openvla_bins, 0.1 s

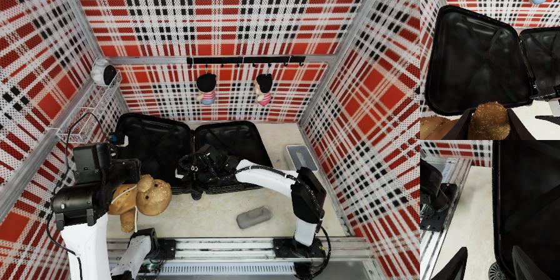R -102 188 741, -79 48 39, -14 -76 64, 55. L -256 81 585, 0 -14 99, 100 -3 0, 39. Camera 878, -1 -64 -77

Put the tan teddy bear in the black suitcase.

137 131 128 128 130 125 178 135 125 130 130 133 135 0
